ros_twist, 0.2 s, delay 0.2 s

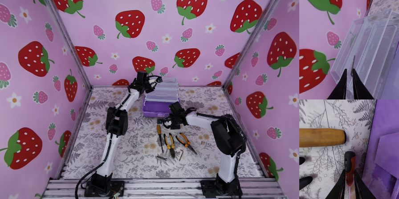R 379 -69 22, 35 27 -90, 93 5 37, 20. L 637 34 147, 68 -54 -50, -72 -34 -61, 13. Camera -117 65 880, 64 0 -77, -1 -100 -1

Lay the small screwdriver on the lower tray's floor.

right_twist: {linear: {x: 0.000, y: 0.001, z: 0.123}, angular: {x: 0.00, y: 0.00, z: 0.00}}
right_gripper: {position: 0.000}
left_twist: {linear: {x: -0.127, y: 0.074, z: -0.017}, angular: {x: -0.09, y: 0.37, z: 0.25}}
left_gripper: {position: 0.012}
